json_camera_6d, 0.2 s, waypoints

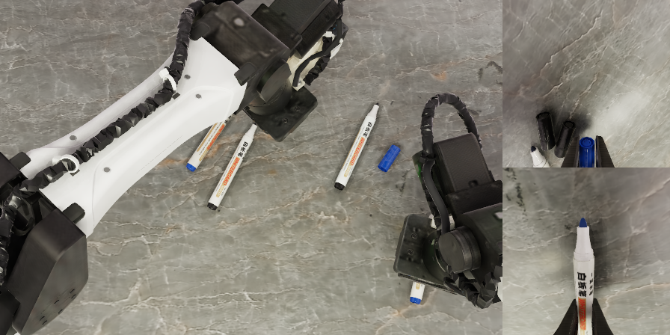R 209 114 716, 0 24 97, 96 28 -7, 13. L 34 -75 756, 19 12 97, 68 70 -22, 14. Camera 751, 0 -22 -98
{"right": {"position": [0.209, 0.114, 0.716], "rotation": [0.286, -0.931, 0.228, 0.958, 0.278, -0.069], "gripper": 0.013}, "left": {"position": [0.034, -0.075, 0.756], "rotation": [0.705, -0.707, -0.050, 0.683, 0.697, -0.221], "gripper": 0.014}}

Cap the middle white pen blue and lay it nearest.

{"right": {"position": [0.186, 0.102, 0.687], "rotation": [0.150, -0.965, 0.216, 0.985, 0.166, 0.054], "gripper": 0.000}, "left": {"position": [0.040, -0.076, 0.726], "rotation": [0.502, -0.862, -0.073, 0.802, 0.495, -0.335], "gripper": 0.000}}
